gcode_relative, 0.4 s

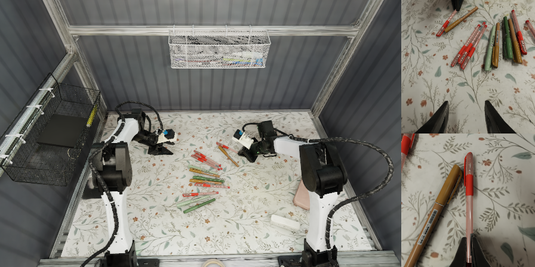R 467 -134 14, 34 54 -77, 84 -54 0, 8. L 446 184 92, 4 -75 -66, -98 9 -16, 47. Camera -134 61 877, 64 -1 -77, -2 -100 -1

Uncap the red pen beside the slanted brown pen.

T1 G91 G1 X-8.5 Y5.8 Z41.1 A0.5 B-2.2 C2.3 S4.1
T2 G91 G1 X-5.9 Y-36.3 Z-5.0 A0.0 B-1.9 C-3.3 S45.9
